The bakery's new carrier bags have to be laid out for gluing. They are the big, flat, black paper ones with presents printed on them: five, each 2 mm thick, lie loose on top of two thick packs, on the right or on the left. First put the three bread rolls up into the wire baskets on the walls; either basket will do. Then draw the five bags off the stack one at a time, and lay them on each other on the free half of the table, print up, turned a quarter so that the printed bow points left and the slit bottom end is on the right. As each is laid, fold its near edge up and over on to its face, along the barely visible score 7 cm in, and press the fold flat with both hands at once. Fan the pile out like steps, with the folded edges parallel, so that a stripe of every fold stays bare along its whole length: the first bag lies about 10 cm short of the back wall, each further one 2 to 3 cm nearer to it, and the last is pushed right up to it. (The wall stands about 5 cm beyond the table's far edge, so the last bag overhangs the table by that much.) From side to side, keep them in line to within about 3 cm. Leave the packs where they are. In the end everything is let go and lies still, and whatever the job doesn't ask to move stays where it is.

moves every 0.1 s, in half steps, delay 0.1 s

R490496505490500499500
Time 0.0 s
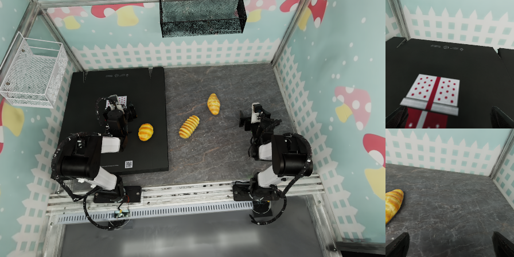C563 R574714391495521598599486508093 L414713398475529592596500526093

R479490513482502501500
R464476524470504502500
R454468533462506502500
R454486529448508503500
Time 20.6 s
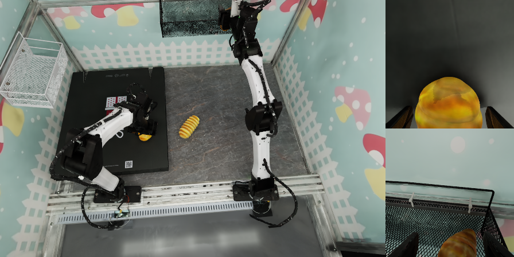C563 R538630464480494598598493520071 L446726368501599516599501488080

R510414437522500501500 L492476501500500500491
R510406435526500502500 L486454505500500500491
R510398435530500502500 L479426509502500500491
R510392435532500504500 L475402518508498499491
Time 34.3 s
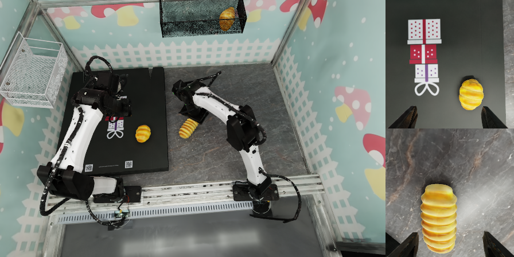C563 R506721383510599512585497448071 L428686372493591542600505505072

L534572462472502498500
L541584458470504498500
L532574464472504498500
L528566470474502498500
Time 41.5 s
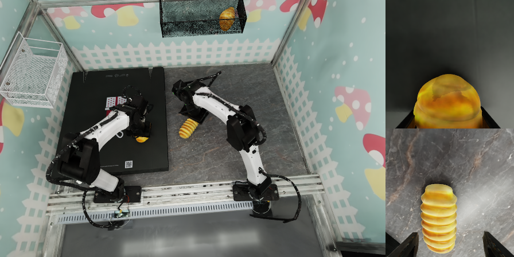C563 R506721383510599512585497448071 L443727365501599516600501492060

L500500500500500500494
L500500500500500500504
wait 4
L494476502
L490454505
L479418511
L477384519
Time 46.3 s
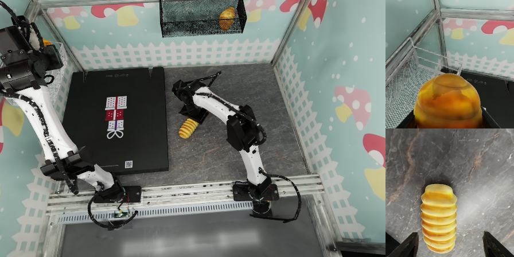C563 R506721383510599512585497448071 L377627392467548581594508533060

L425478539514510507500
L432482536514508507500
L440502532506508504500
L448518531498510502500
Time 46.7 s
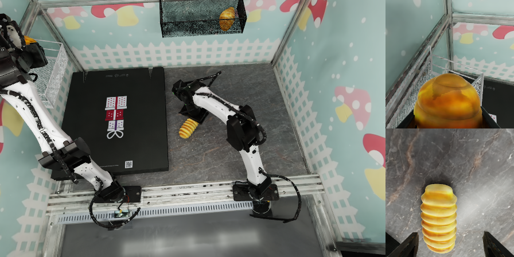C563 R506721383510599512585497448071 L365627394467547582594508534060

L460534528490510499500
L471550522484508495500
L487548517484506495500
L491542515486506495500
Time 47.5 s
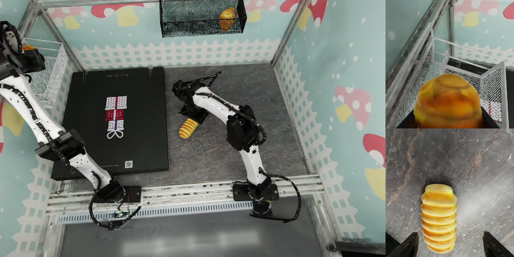C563 R506721383510599512585497448071 L360637395473560576595507529060

L483522517494500500500
L483522517
L481522517494500502500
L481526513494500500500
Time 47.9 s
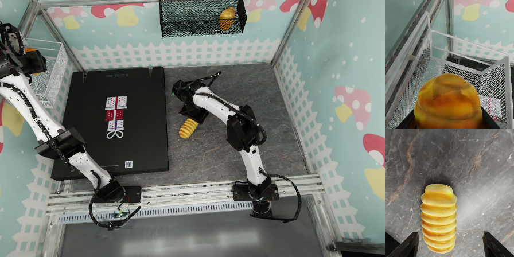C563 R506721383510599512585497448071 L360640395474563573596506528060

L481526515494500502500
L481522515
L481518515
L481516515
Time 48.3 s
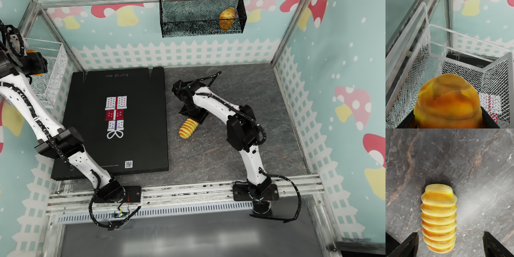C563 R506721383510599512585497448071 L360642395475565572596506527060

L481516515
L481516515
L481516517
L481514517
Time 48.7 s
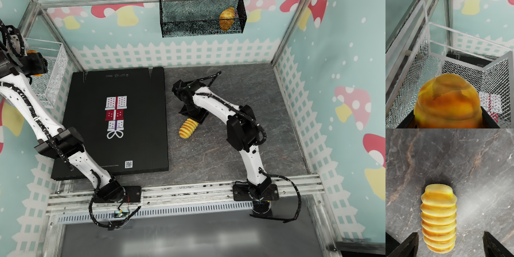C563 R506721383510599512585497448071 L360642395475565572596506527060

L483508515
L487500511
L494494506
L500490502
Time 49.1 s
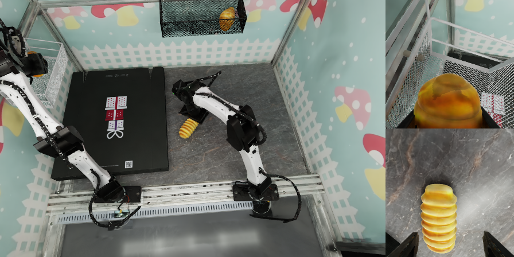C563 R506721383510599512585497448071 L357645397475566570596507528060

L502492498
L504492496
L504494496
L504494496
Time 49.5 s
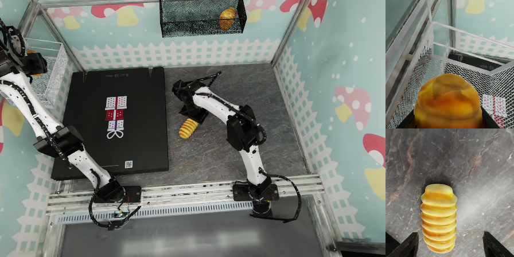C563 R506721383510599512585497448071 L357645397474566571596507528060

L506494496
L504494496
L504494496
L504492496
L504492496
R496514502500502500517 L504492496500500500514
R492530503500502500517 L504492496500500500513
R486552507500502498509 L504494496500500500509
R484566507 L500506500
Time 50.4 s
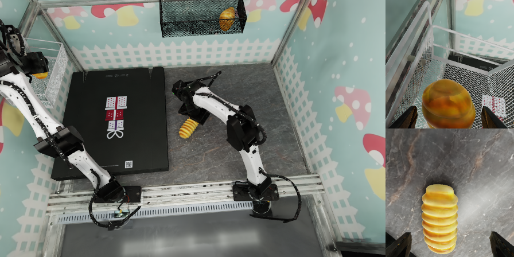C563 R505722383510599513585498447088 L357643397474564572596508528072

R484566507 L500514500
R488576505496502496500 L500514500
R492578503494502494500 L500514500
R494574504494502494500 L500512502
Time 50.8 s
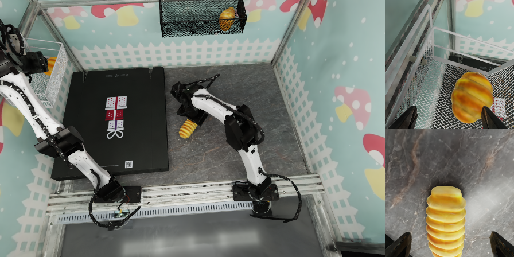C563 R503726384508599514585500447088 L357643397474564572596508528072

R496562502494502494500 L500510502
R498558500494502496500 L500508502
R498556498494500496500 L498508502
R500560498494500494500 L498506504
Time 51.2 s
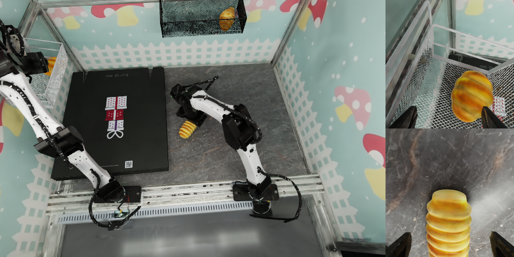C563 R503729385508599515585501447088 L357643396474565571596508528072

R498562500494500494500 L498506504
R498564500494500494500 L498504504
R500560498494500494500 L498504502
R502554496492502494500 L498502502
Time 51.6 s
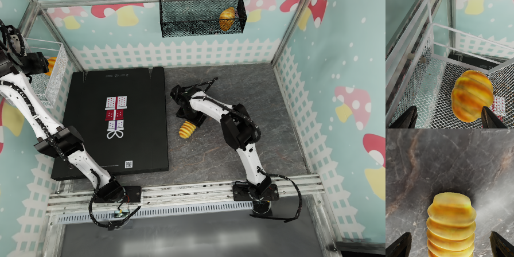C563 R502732386508599515585501447088 L357643396474565571596508528072

R502546494494500494500 L498502504
R502544494494500494500
R502542494494500494500
R502542494492500494500 L500496500
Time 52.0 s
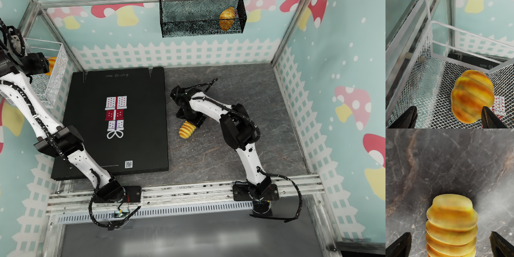C563 R502734386508599515585501447088 L357644397475566571596507528072

R502538494494502494500 L500496500
R502524496496502496500 L500496500
R500506498 L498496500
L498496500
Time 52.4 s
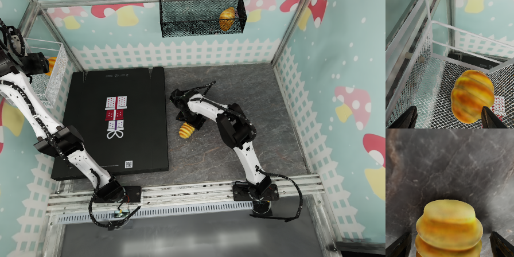C563 R502739385511599512585497447088 L357644397475566571596507528072

R502496500 L500496500
R502496500 L500496500
R502496500 L500496500
R500494500 L498496500
R502494502 L500496500
R500494502 L500496500
R500494502
R500496502
R500494502500498500494
R500494502500498500494
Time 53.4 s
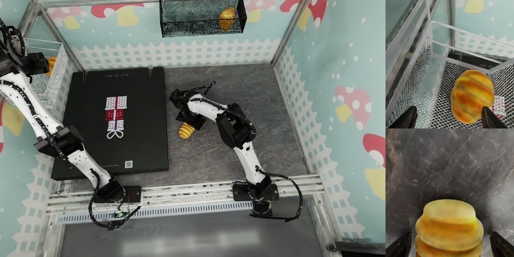C563 R502739385511599512584497447086 L357644397475566571596507528072

R500496502502498500489
R498496504502500500489
R498496504502500500489
R500496502500500500489
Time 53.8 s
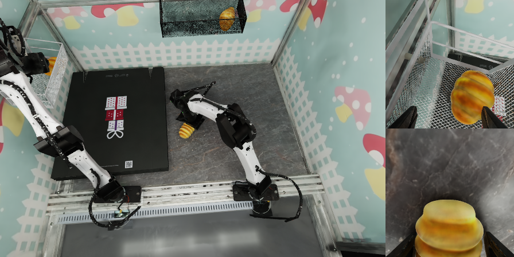C563 R502739385511599512584497447072 L357644397475566571596507528072

R498496502502500500489
R498496502500500502489
R498496502500500502489
R498496502500500502489
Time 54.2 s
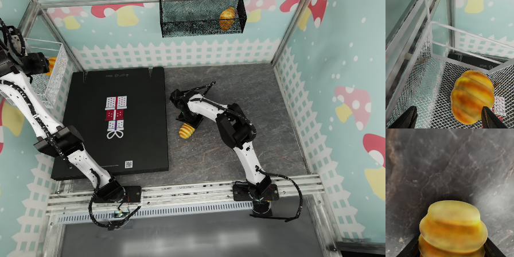C563 R502739385511599512584497447058 L357644397474566571596507528072

R498496502500500502489
R498496502500500502494
R498496500500500500494
R498498500500500500494
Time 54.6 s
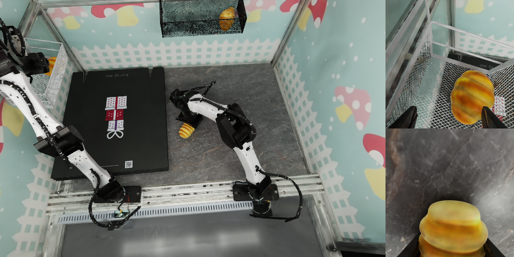C563 R502739385511599512584497447058 L357644397474566571596507528072

R500498500500500500504
hold
hold
hold
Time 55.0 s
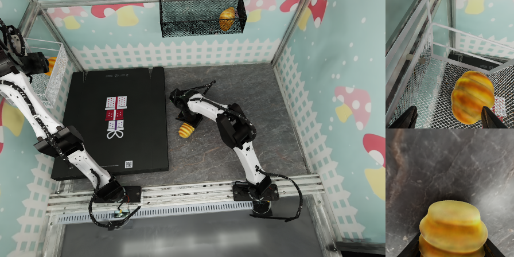C563 R502738385511599513584498446058 L357644397474565571596508528072

hold
R504478502
R506456506
R507420512
R511394517
R515418511
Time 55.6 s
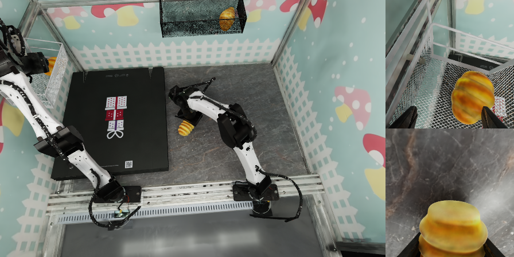C563 R501732387510599513585498447058 L357644397474565571596508528072

R518452499
R519486489494498496500
R513498491496498496500
R506498496
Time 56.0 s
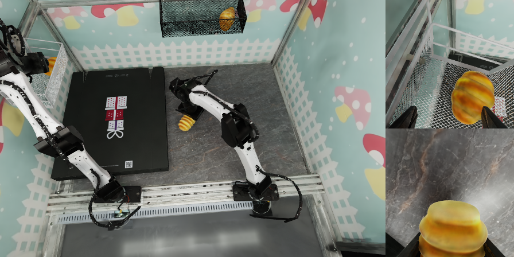C563 R502724388510599513584498446058 L357644397474565571596508528072

R504496498
R504496498
R504496498
R504498500
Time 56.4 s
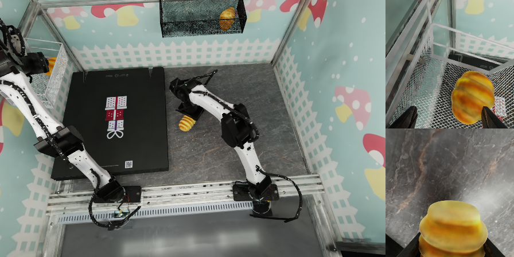C563 R503724388511599512585498447058 L357644397474565571596508528072

R504498500
hold
hold
hold
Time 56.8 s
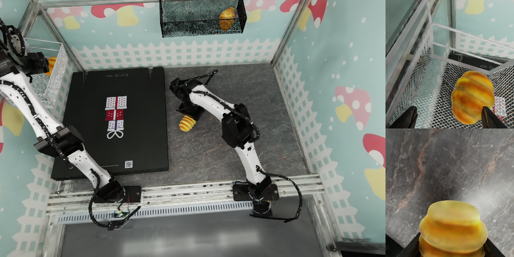C563 R503723387511599512585497447058 L357644397474565571596508528072

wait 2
R504484506506496494500
R505466512515492491500
R509440521525486484500
R510414527535482478500
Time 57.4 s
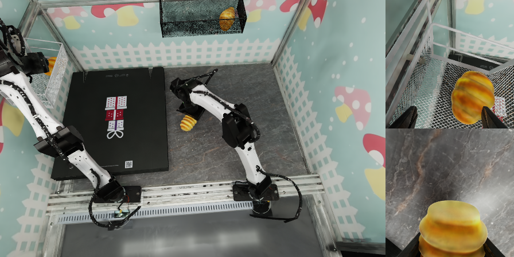C563 R504722388513598515585496448058 L357644397474565571596508528072

R510398531542478475500
R510394531546476473500
R514396533546476469500
R516400537546476469500
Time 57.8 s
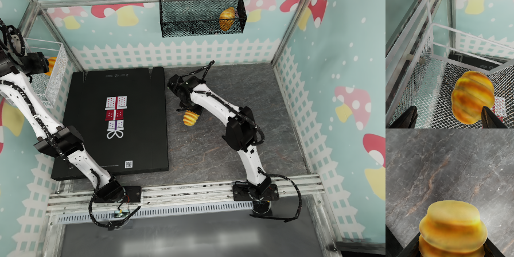C563 R507709392521592534590495457057 L357644397474565571596508528072

R515402541546476467500
R513402543546476469500
R511402541548478467500
R512402539548478467500
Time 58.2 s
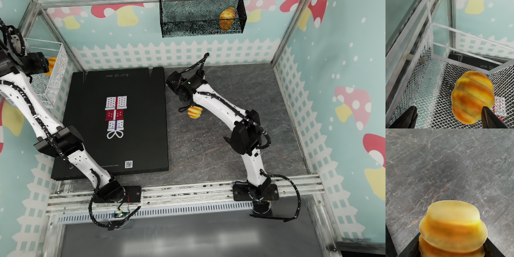C563 R510695396528579554594490467057 L357644397474565571596508528072

R507400541550478467500
R505398542550478469500
R503394544552478471500
R501390544552478471500
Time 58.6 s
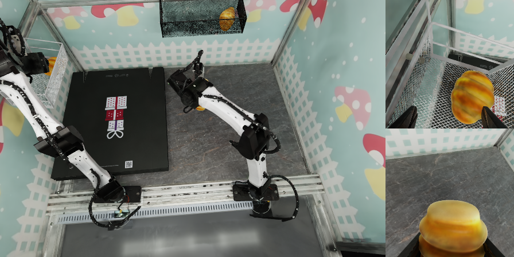C563 R513683400531562572595480476057 L357644397474566571596508528072

R499386544554478473500
R497382546554478475500
R495380546556478475500
R497374548556478477500
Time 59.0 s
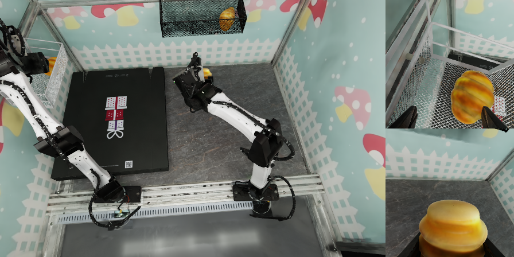C563 R515670404527542587594469485057 L357644397474566571596508528072

R499372548558478478500
R499366546557478480500
R495364542557476482500
R492360538557472484500
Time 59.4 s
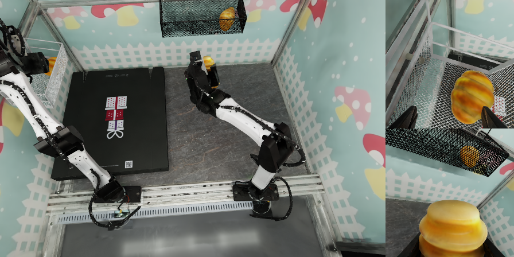C563 R518658410522519596590457488057 L357644397474566571596508528072

R490360533557470484500
R490360529559468482500
R490360525559468480500
R489362519559466480500
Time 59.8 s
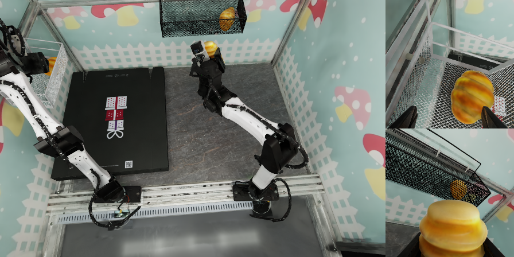C563 R520643416512498599585448488057 L357644397474566571596508528072

R489360517559464480500
R487360515559464480500
R485358521560462478500 L498480500508500503500
R480354529562462478500 L498462502516500505500
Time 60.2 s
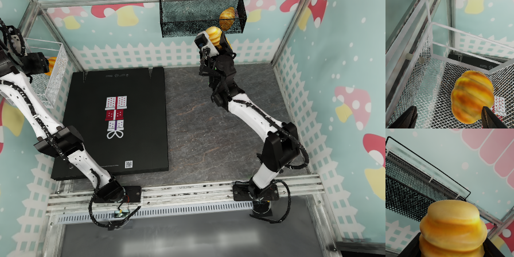C563 R523630421499479598579440488057 L357644397474566571596508528072

R469380550555466481500 L504444500523500509500
R460420570543470483500 L512430503531500512500
R454456569531474484500 L514432507529500512500
R453480573521478489500 L529444512525500510500
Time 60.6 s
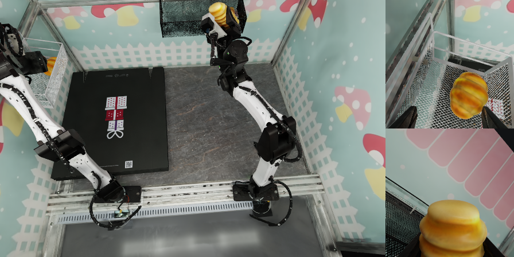C563 R524613430486459590575436483057 L359638395473560575596508528072

R459486576516482495500 L545464515518500507500
R464488568514486499500 L549488515508500503500
R470500560510488499500 L557488512506498502500
R473510552506490500500 L560486506506494504500
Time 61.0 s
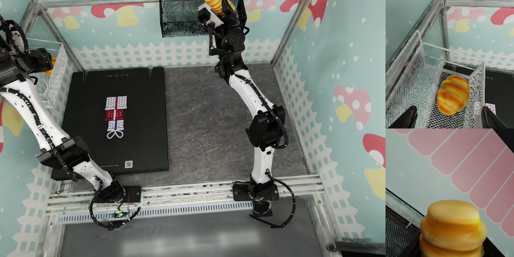C563 R521610441480455587574435482057 L367633394473554580596508527072

R475508551506492500500 L570492500504492502500
R478506537506492502500 L548490501504492504500
R480508533506492502500 L542496497504492504500
R482510533504492502500 L544510497500492502500
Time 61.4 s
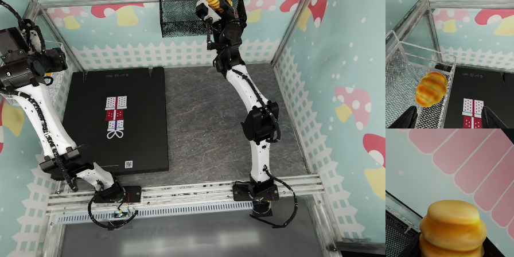C563 R520611447480455587573434483057 L380632393475553581597508525072

R482506535506492502500 L561526494496496502500
R482510529504492502500 L546514499
R482518529502490506500 L531528490496498502500
R480522531499488508500 L523544483494500502500
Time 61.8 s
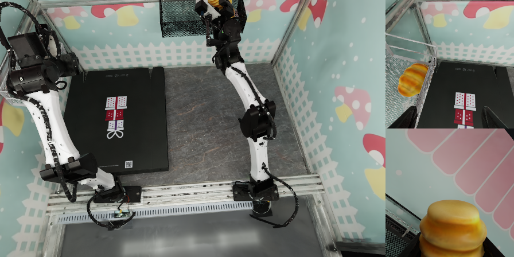C563 R519610450480455587573434483057 L391634391478555580597508522072

R482518533499488510500 L529568478488506499500
R482518529499488510500 L525550490492506499500
R484526527495486516500 L523546491494508502500
R484530527491484521500 L525552492492512499500
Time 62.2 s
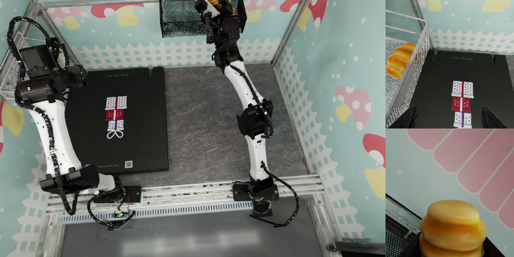C563 R519611453479456587575435485057 L395643385479561577598508520072

R484532527488482525500 L531574482488516499500
R484528525492484524500 L525556490490516499500
R487530523490484525500 L527556490492518501500
R487532523488484527500 L531560488490520501500
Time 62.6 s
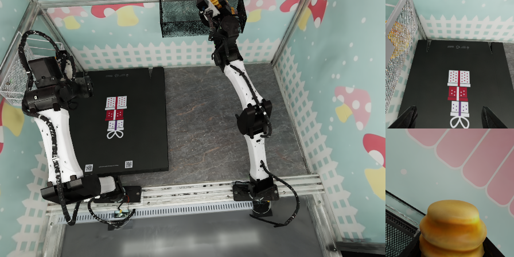C563 R518614456479461589581442494057 L399653380485566574599507513072

R489532523486484531500 L535578478486522499500
R489526519490486525500 L529560488488518499500
R489528519490486527500 L529560488490518499500
R489530521488486529500 L531566484488520499500
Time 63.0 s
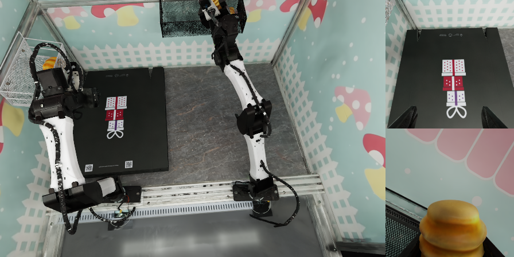C563 R518616457478466591586449501057 L403662375491571570600506506072

R489532521486484531500 L536584474484522499500
R489526519490486527500 L529564484488520499500
R489526521490486527500 L531564484488520499500
R489526521490486529500 L533570482486522499500
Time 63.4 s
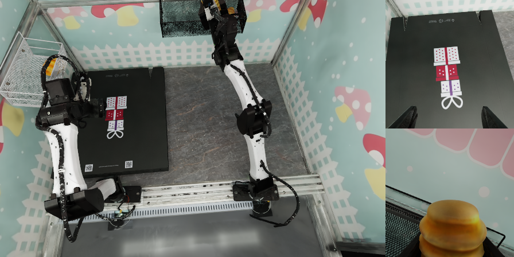C563 R518620458478471593591459509057 L407671370498575566600504498072

R489528521488484531500 L536580474484522499500
R489528521490486527500 L529566480486518499500
R489528521492488526500 L527558484488518499500
R487524519492488524500 L525552488490516499500
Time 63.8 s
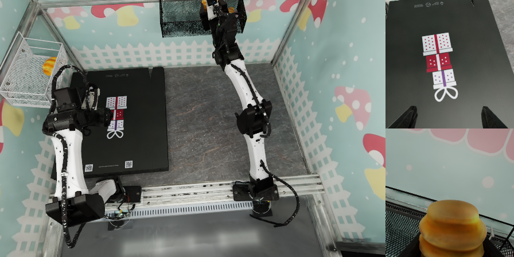C563 R518622459478476595594470514057 L411681365504580560599503490072

R485522519495488522500 L523552487488516497500
R485520517497488520500 L521546491490514499500
R485518517499488518500 L516540493492512499500
R485518517499490514500 L516536493492510499500
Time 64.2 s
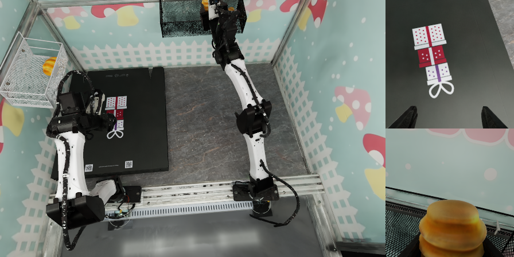C563 R518624460478479595596478518057 L414687362508582557599501485072

R485516515499490514500 L514532495494510500500
R483514515501490512500 L514530497494510500500
R483514515501490512500 L512532497492510499500
R483512515503490512500 L514532497492508499500
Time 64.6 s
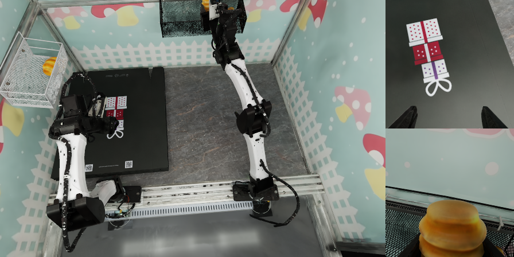C563 R518625460478482596597482519057 L415689361509583555598501483072

R485510515503490510500 L512528497494508500500
R485510513505490508500 L510526499494506500500
R485510513505492508500 L506520500496506500500
R483508513505492508500 L506518502496506500500
